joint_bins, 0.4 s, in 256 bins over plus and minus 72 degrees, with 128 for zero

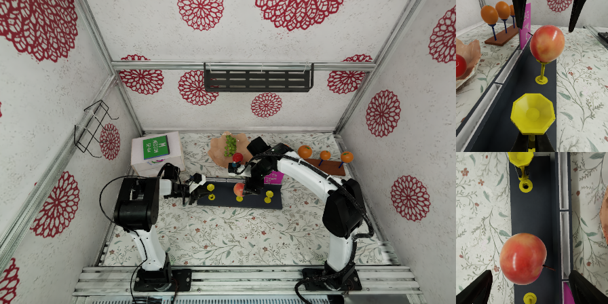R joints 35 113 99 -61 -20 -45, 326 -3 140, 3 42 -91, 100 -10 -1, 83. L joints 1 109 49 -12 72 69, 325 151 75, 12 -95 -30, -99 -13 2, 6. Camera -115 75 894, 63 -1 -78, 0 -100 0

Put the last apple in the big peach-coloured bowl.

128 128 126 130 128 128 228 128 129 127 130 128 127 0
